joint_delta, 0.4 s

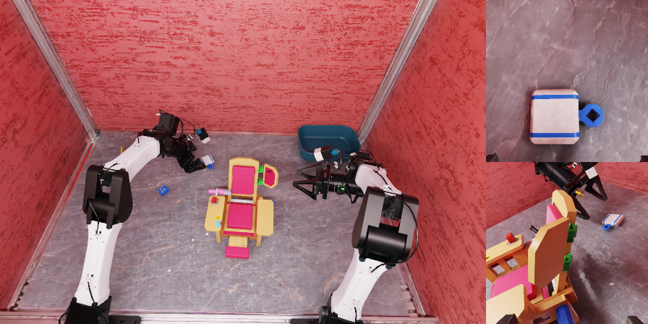R joints -16 112 80 -55 -79 -67, 393 -242 172, 28 94 -20, 88 -33 -34, 65. L joints -12 141 122 -40 28 42, 558 102 63, 34 -55 -76, -88 -48 -5, 86. Camera -117 -55 872, 63 -1 -78, 1 -100 2

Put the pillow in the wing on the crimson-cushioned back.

R500500500500500500501 L501535543475512492501
